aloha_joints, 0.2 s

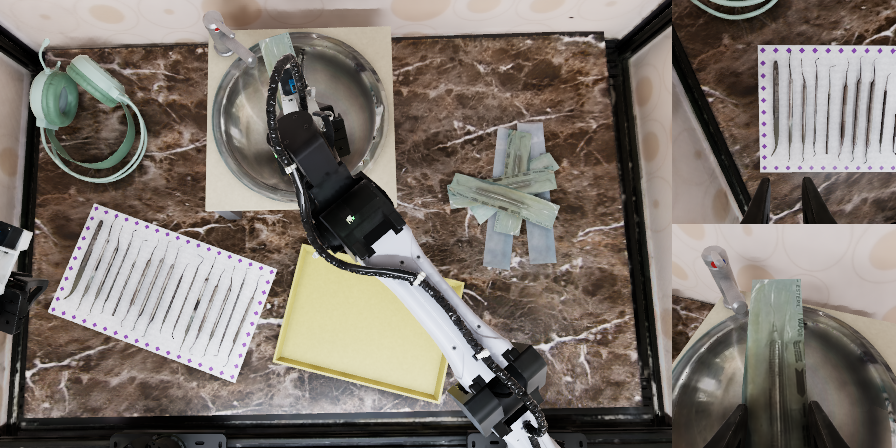R joints 39 137 133 -32 18 13, 537 65 213, 78 25 -57, 30 -95 0, 42. L joints 39 96 79 -64 16 58, 293 482 151, 30 -12 -95, -34 -94 1, 20. Camera 282 2 885, 13 1 -99, -1 -100 -2
[0.686, 1.675, 1.381, -1.109, 0.286, 1.009, 0.22, 0.686, 2.387, 2.318, -0.566, 0.309, 0.219, 0.45]

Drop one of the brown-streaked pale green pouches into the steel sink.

[0.686, 1.675, 1.381, -1.109, 0.286, 1.009, 0.22, 0.688, 2.427, 2.280, -0.519, 0.330, 0.235, 0.30]
